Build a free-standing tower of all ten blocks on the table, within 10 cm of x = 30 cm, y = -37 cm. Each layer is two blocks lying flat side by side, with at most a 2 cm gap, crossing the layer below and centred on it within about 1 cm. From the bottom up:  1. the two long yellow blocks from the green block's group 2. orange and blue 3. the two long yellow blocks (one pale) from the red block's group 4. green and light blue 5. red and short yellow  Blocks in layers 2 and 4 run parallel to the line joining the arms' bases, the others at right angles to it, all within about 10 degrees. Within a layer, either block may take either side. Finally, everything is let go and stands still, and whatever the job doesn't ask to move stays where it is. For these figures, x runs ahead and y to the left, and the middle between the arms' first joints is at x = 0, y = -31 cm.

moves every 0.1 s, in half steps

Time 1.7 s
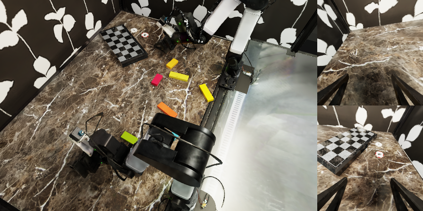C556 R502673465427548548549489586093 L431673316413545520532522592093

L503500499497498496500
L507500499496494491500
L520500497490482477488
L526492498485472465488
L535488494485458447482
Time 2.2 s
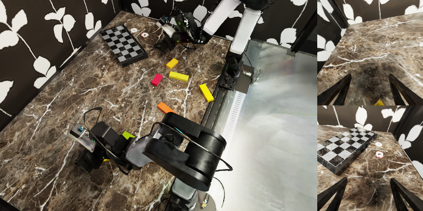C556 R502673465427548548549489586093 L433673318418555513530522593079

L551502480483446430488
L572522466486438411482
L592536454489434401488
L605546451499430395494
L617546453508428395500
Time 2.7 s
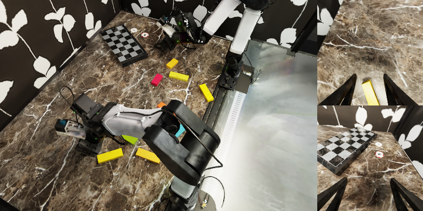C556 R502673465427548548549489586093 L439671320450587493507512599059

L616536460520430402500
L610524468527430410500
L593528479527442428500
L577534491523454444500
L557534499513472462500
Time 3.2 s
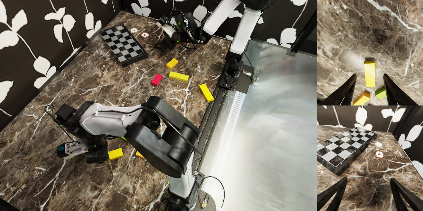C556 R502673465427548548549489586093 L451677316492600498474500597059

L539530498507484474500
L532522494500492482500
L525516491498494487500
L519510490498494490500
L516508491497496492500
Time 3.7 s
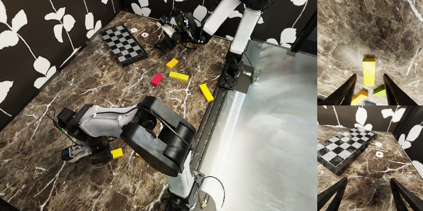C556 R502673465427548548549489586093 L453679317497600501470498595059

L516506491496496491500
L517506489496496491500
L515506488496498491500
L514504491497498492500
L511504492497498494500
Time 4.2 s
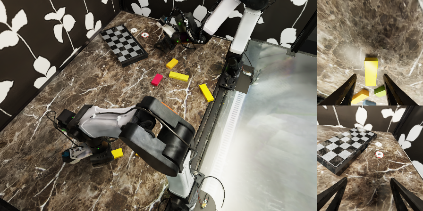C556 R502673465427548548549489586093 L454680316500600500469500595059

L508502497
L504500497
hold
hold
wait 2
L503504506501502503491
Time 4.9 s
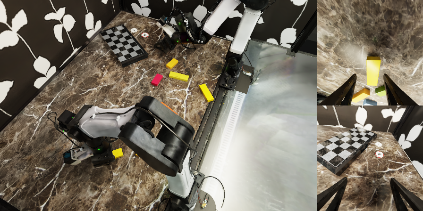C556 R502673465427548548549489586093 L455680315502600499468501595057

L509510514501502503491
L510520515501502503495
L507524517
L500522513
L494520511
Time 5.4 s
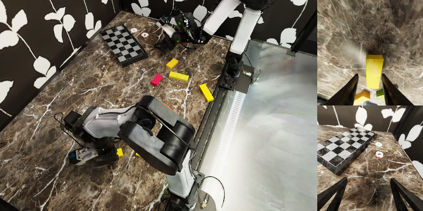C556 R502673465427548548549489586093 L458684316503600499469502595050

L491514509
L491508509
L492504507
L494502506
L494502506
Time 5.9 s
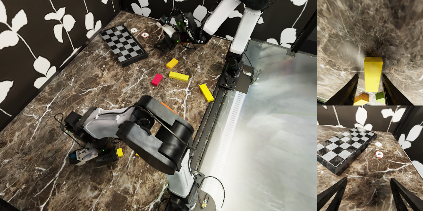C556 R502673465427548548549489586093 L458685317502600499468501595050

L496502507
L497500505501502503466
L498500504500500500466
L498484499500500500482
L498466499500500500489
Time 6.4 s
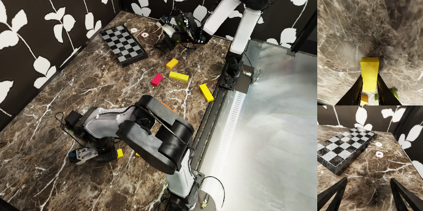C556 R502673465427548548549489586093 L457685317501600500469501595028

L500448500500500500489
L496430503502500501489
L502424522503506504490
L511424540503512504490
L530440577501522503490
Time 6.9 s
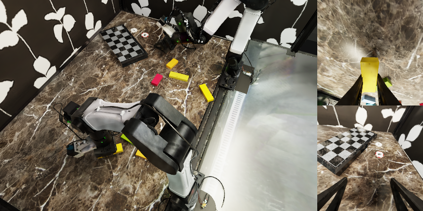C556 R502673465427548548549489586093 L458678320502600499471501596028

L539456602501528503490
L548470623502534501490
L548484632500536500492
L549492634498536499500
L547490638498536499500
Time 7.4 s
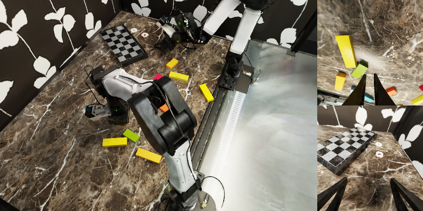C556 R502673465427548548549489586093 L469674349501600500501500600017

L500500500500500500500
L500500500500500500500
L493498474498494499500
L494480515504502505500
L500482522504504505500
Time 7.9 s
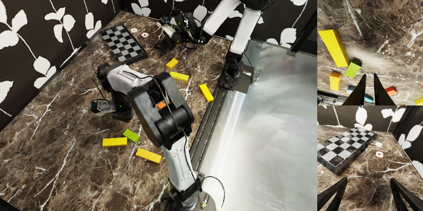C556 R502673465427548548549489586093 L471676351502600498504502600017

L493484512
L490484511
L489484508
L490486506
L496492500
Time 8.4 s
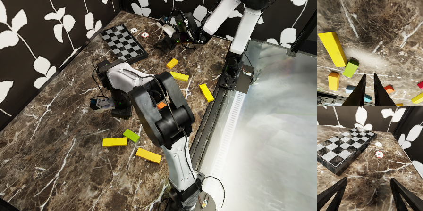C556 R502673465427548548549489586093 L470675353501600500504500600017

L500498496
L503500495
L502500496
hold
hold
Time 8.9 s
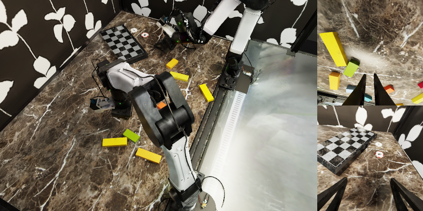C556 R502673465427548548549489586093 L470674353501600499504501600017

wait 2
L497498494
L495498488
L484498467500496500511
L474498446501492498511
L464496422503490499518
L460492413504490502512
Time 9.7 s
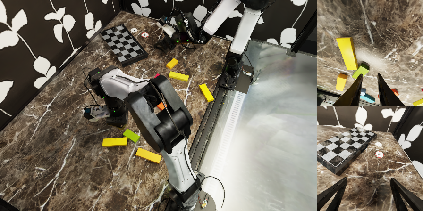C556 R502673465427548548549489586093 L466675343502600497496503600035

L462496421505492503517
L464504431505496503512
L474510455505500503506
L483510473505504503500
L490504493505506503500
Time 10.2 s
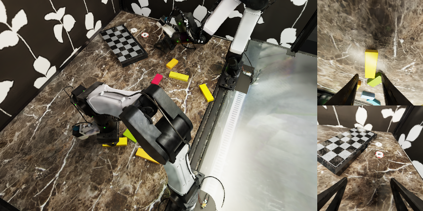C556 R502673465427548548549489586093 L460677331503600497490503599050

L496498500506506506500
L496496503505504503500
L499496502505504503500
L499496502505504503500
L499496502505504503500
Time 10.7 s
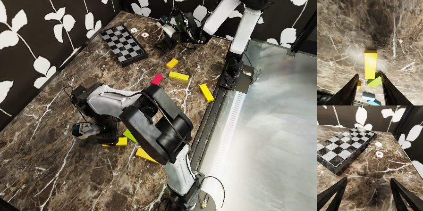C556 R502673465427548548549489586093 L460677331502600498492502600050

L500496500
hold
hold
hold
hold
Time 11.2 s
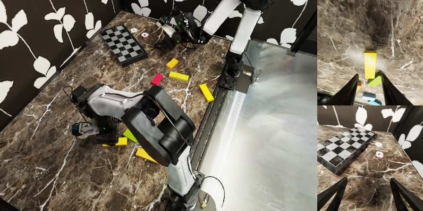C556 R502673465427548548549489586093 L459676331501600500493500600050

hold
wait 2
L500508500
L502518501
L502534501
L499548502
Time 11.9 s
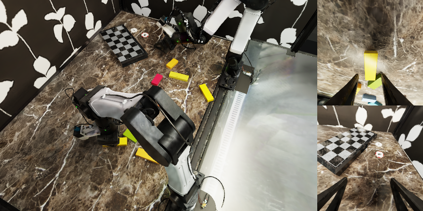C556 R502673465427548548549489586093 L460679331501600500493500600050

L498548504
L495546504
L495536504
L496526503
L499520502
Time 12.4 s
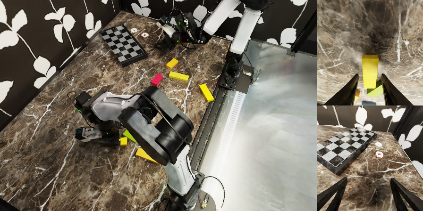C556 R502673465427548548549489586093 L460683331500600501493498600050

L500518500
L503518499496500495500
L503518499496500495500
L503514499496500495466
L500506500496500498466
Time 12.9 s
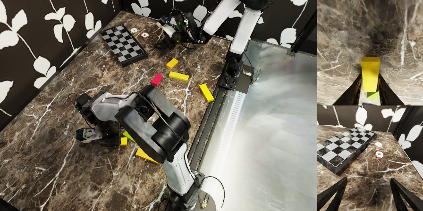C556 R502673465427548548549489586093 L460685331501600500493500600031

L499482502500500500483
L499464502500500500489
L499446502500500500489
L498430504499500502489
L507428522501504503490
